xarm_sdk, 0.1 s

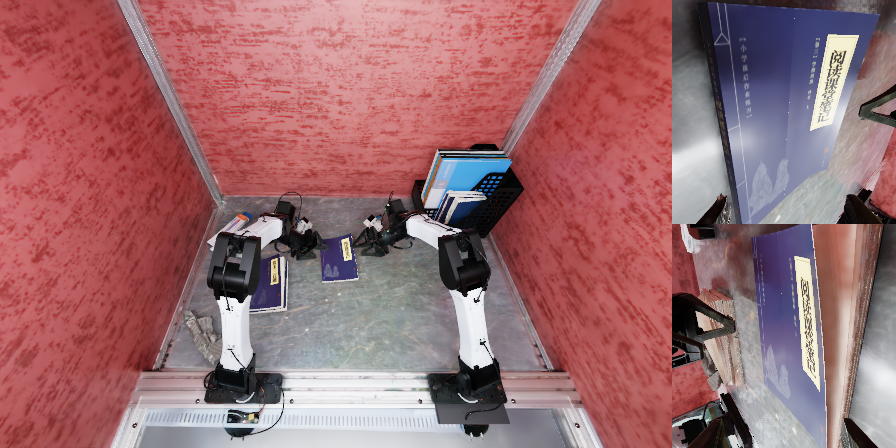R 425 -30 71, -8 82 -57, 4 -57 -82, 59. L 414 113 68, 4 -72 -70, 8 -69 72, 59. Camera -119 62 883, 63 -1 -78, 0 -100 1
right.set_servo_cartesian([424.9, -29.8, 70.7, -124.5, 0.9, 5.1])
right.set_gripper_position(555)
left.set_servo_cartesian([414.2, 112.8, 67.8, 134.3, 1.6, 4.6])
left.set_gripper_position(560)

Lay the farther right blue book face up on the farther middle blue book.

right.set_servo_cartesian([427.8, -26.6, 47.5, -124.7, 1.0, 4.9])
right.set_gripper_position(561)
left.set_servo_cartesian([417.0, 113.2, 44.1, 134.3, 1.6, 4.4])
left.set_gripper_position(561)
